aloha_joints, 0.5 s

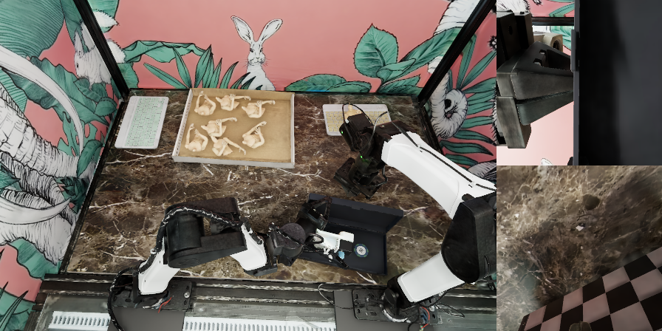R joints 22 92 71 -69 0 63, 261 -204 117, 0 0 -100, -68 -73 0, 0. L joints -73 120 45 75 -36 91, 222 -135 135, 78 -63 -1, -1 0 -100, 3. Camera -119 46 831, 54 3 -84, 5 -100 -1
[-1.277, 2.088, 0.793, 1.300, -0.625, 1.593, 0.03, 0.376, 1.598, 1.233, -1.201, 0.001, 1.097, 0.00]

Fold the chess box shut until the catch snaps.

[-1.285, 2.104, 0.750, 1.403, -0.649, 1.645, 0.00, 0.391, 1.559, 1.198, -1.208, 0.003, 1.114, 0.00]
